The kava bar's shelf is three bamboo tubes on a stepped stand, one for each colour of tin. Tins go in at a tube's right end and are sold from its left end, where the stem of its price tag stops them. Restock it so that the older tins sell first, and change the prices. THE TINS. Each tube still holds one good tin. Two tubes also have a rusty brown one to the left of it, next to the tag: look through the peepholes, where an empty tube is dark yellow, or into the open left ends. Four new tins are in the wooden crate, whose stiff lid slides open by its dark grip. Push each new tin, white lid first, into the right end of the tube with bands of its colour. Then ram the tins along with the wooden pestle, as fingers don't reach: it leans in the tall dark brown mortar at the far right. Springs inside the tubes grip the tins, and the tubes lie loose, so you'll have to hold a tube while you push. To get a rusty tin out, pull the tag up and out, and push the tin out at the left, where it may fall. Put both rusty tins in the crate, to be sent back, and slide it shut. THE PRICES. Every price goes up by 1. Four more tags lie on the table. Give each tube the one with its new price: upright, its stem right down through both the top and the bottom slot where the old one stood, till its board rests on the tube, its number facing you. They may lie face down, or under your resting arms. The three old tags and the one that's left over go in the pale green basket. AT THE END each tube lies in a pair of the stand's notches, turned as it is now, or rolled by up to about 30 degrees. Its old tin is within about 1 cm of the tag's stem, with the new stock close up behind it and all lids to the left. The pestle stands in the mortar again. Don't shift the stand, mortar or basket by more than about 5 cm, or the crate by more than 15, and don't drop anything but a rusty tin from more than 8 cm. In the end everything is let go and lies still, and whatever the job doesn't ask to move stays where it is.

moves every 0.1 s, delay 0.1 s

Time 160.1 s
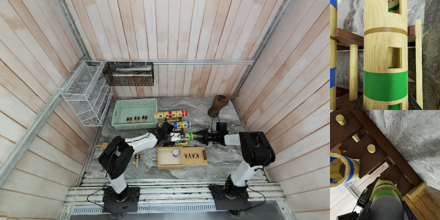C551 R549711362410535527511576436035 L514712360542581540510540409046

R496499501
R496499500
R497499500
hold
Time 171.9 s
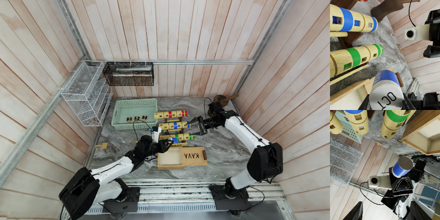C551 R533672352412547497525541412058 L509686341583529547548420464034

L503450505508497461490
L506449504509498467490
L507450503510498473490
L507454500511499478490
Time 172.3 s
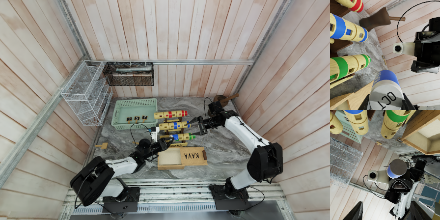C551 R533672352412547497525541412058 L511684344585510551529410469034

L508460499510500482490
L507464500509500484490
L507464500509500486490
L508463500509500486490
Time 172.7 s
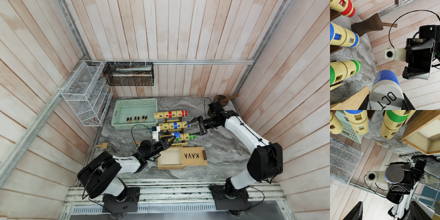C551 R533672352412547497525541412058 L514681345585502553522408468034

L506465499509500487490
L504468498509501488490
L501471497508501490490
L500471496508501491490
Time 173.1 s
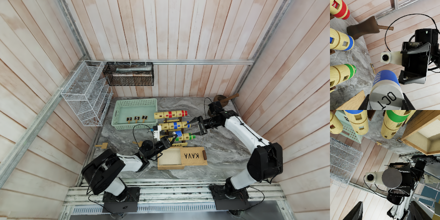C551 R533672352412547497525541412058 L516680346584498554518407467034

L500470495508502491490
L500471495508502491490
L500472495508502492490
L500477496507501493490
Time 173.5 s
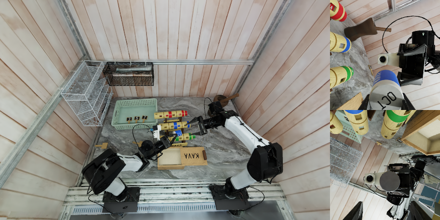C551 R533672352412547497525541412058 L516677346584494555516407466034

L500482496505501495490
L499488497503501497490
L499493498
L500498499
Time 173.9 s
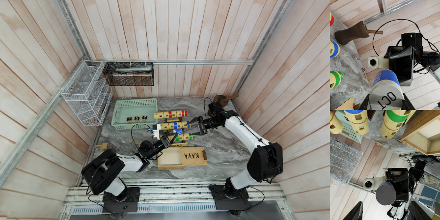C551 R533672352412547497525541412058 L516672346584487554511409461034

L500502500
L500504500
L500504500
L500503501
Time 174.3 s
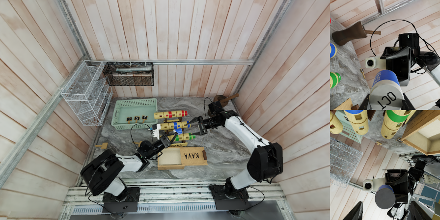C551 R533672352412547497525541412058 L516671345584486553510409460034

L500503501
L500503501
L500503501
L500503501
L500503500
L501503500
L500502500
hold
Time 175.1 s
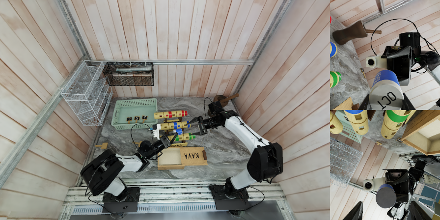C551 R533672352412547497525541412058 L516672345584487553511409461034

hold
hold
R491500497
R482500495499498501500
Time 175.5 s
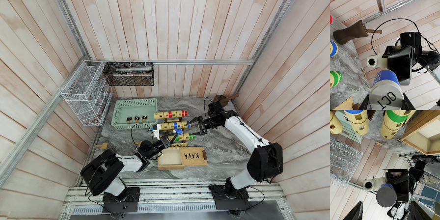C551 R533672352412547496525541412058 L516672345584488553511408461034

R479498494
R478496496
R483496499
R485496500
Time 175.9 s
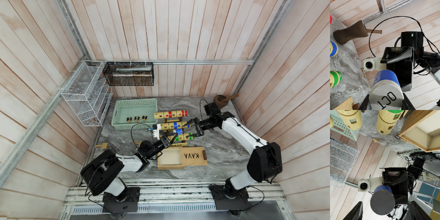C551 R526673348411545492528539412058 L516672345584488553511408461034

R490496503502502500500
R491497503503502499500
R491498503503503499500
R491499502503502499500
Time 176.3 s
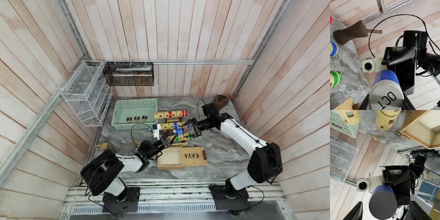C551 R524672348411544492527539412058 L516672345584488553511408461034

R491498502503503498500
R491497504503503498500
R490497503503503498500
R493498504503503499500
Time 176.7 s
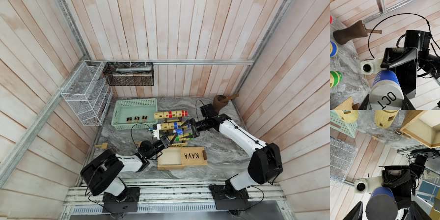C551 R521672347411544491528538412058 L516672345584488553511409461034

R496498505503503499500
R498498505503503499500
R499498505504502499500
R499498505504502499500
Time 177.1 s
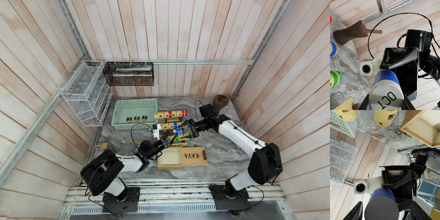C551 R520672347411544491527538412058 L516672345584488553511409461034

R499498505504502498500
R499498504503502499500
R499498503
R499498502
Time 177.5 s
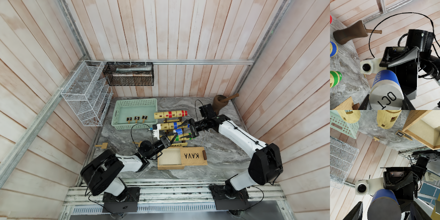C551 R520672348411545494526540412058 L516672345584488553511409461034

hold
hold
hold
R500500500500500500465
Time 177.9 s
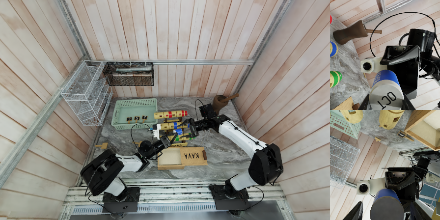C551 R520672348411546495526541412058 L516672345584488553511409461034

R500500500500500500465
R500500500500500500482
R500500500500500500490
R500500500500500500490
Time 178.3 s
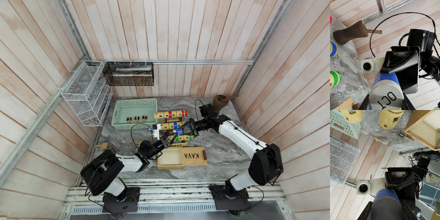C551 R520672348411546495526541412034 L516672345584487553511408461034

R500500500500500500490
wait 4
L500501500500500500529
L500500500500500500529
L500500500500500500519
hold
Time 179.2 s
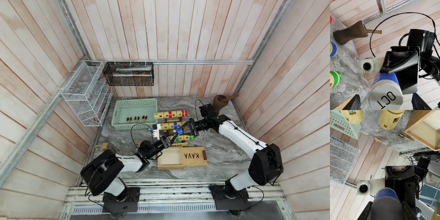C551 R520672348411546495526541412034 L516672345584487553511409461062

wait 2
R513503504503501500490 L490501498
R527507509506503501490 L480501495
R539511513509504501490 L471501492
R533508511507503502490 L478502493
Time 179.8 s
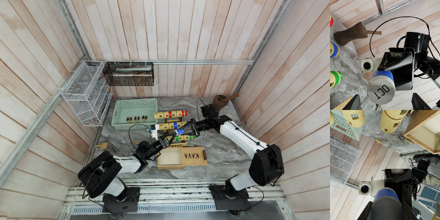C551 R524674350411546499524543413034 L512671344583486554511409460062

R530507509508500503490 L486507497501503505500
R531508508509499503490 L492514500502505510500
R536512509510500503490 L492518503503505514500
R528509506507500503490 L496517500502505513500
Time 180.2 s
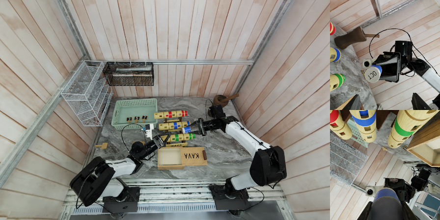C551 R535677355412546508519551416034 L506669345584485553512411456062

R525511507508499503490 L501517500503506514500
R525513510509498504490 L503517503504507516500
R531518515509500505490 L503516507505507517500
R525517513506500504490 L504511506505506513500
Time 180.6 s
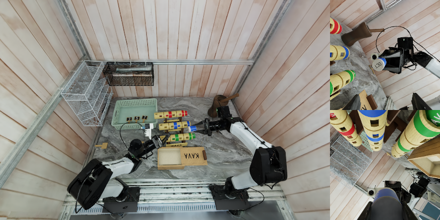C551 R547680359412544516516560421034 L504673346587494548521416451062

R522519514506499504490 L504511505505506513500
R522519517508499504490 L504513505505506515500
R526522522510500505490 L503514509506506517500
R521517518508500504490 L503512507504505513500
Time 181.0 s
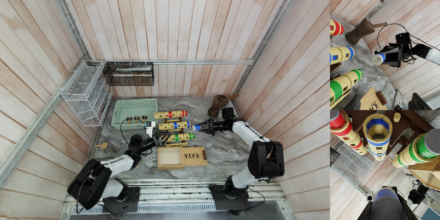C551 R555687365412543521513564425034 L505674348590500544528422444062

R518518518509500505490 L502514506504505514500
R517520521510500505490 L502516506504506515500
R521525526511501506490 L502515509505506517500
R518521520509501505490 L502513507504505513500
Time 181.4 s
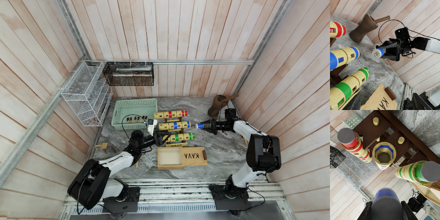C551 R561693372412540527511571430034 L505674350591508541534430437062

R505520521510501505490 L502517506503506514500
R492521524512501505490 L501521506503506516500
R486526529512502506490 L501520509504506517500
R488519523508501505490 L501520511506507520500
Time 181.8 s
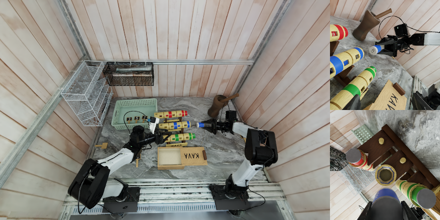C551 R562699377413537533508577436034 L506676351591514538538438431062

R494507516506501504490 L501523511507508523500
R500497511505501503490 L500526512508509525500
R501498506503500502490 L499528511508509527500
R501502502 L499530509507510527500
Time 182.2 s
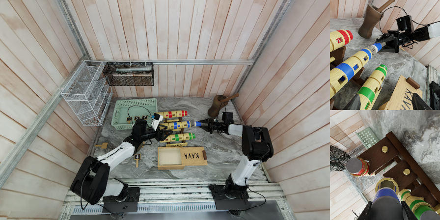C551 R560702382413532537505581441034 L507677357589528535544458421062

R500504500 L499531508507510527500
R500504500 L498531508508509528500
R500504499 L497531508508509528500
R500503499 L496530509508508528500
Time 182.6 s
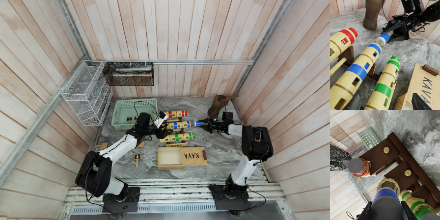C551 R560703382413532537505581441034 L507680361585542533545477414062

L497529508508509528500
L497529507507509528500
L497529507507509528500
L496529507508509528500
